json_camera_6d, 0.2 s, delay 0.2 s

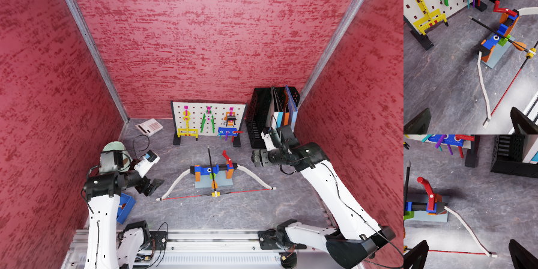R 269 97 724, -10 16 98, 99 -12 12, 96. L -194 162 683, 49 6 87, 71 55 -44, 97. Camera 879, 2 -63 -77
{"right": {"position": [0.269, 0.097, 0.724], "rotation": [-0.134, -0.981, 0.143, 0.986, -0.118, 0.116], "gripper": 0.096}, "left": {"position": [-0.194, 0.162, 0.683], "rotation": [0.507, -0.831, -0.230, 0.709, 0.553, -0.437], "gripper": 0.097}}

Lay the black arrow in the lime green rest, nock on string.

{"right": {"position": [0.269, 0.105, 0.727], "rotation": [-0.139, -0.977, 0.164, 0.985, -0.120, 0.121], "gripper": 0.097}, "left": {"position": [-0.194, 0.162, 0.683], "rotation": [0.507, -0.831, -0.230, 0.709, 0.553, -0.437], "gripper": 0.097}}
